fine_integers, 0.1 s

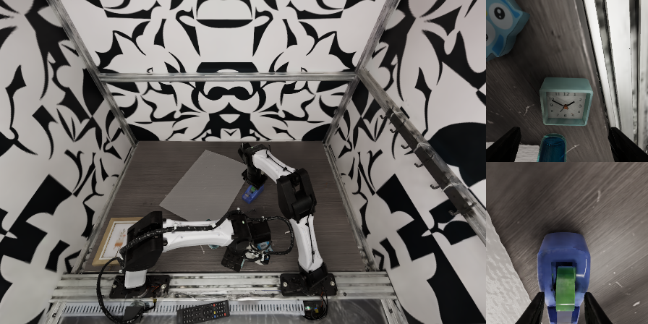R 402 -126 66, 7 -8 -99, -67 -74 1, 37. L 98 -43 67, 3 5 -100, -93 36 -1, 87. Camera -129 -56 887, 63 -2 -77, -1 -100 1
40245,-12611,6574,28830,-11124,1491,3723,9802,-4261,6668,-17470,25456,398,8713

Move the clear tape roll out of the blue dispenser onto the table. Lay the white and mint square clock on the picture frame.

40247,-12611,6577,28817,-11121,1481,3700,9611,-4357,6619,-17468,25564,447,8722
